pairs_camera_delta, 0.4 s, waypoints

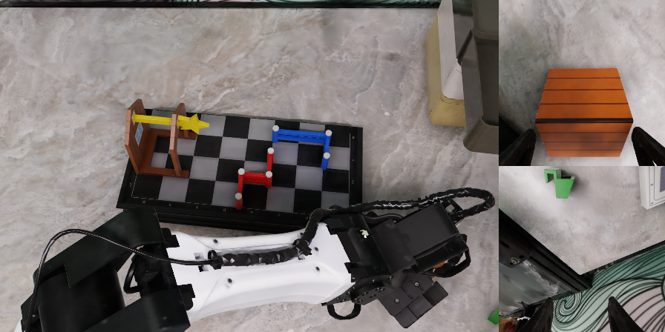R 421 159 588, 22 62 76, 57 -71 41, 51. L 203 141 727, 42 18 89, 58 71 -41, 92. Camera 731, -1 -50 -87

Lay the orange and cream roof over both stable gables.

R: position x=+1 y=+0 z=+0 rotation rx=+0.5 ry=-0.5 rz=-0.3 grip=+1 | L: position x=+0 y=+0 z=+1 rotation rx=-0.1 ry=+0.2 rz=+0.2 grip=-56
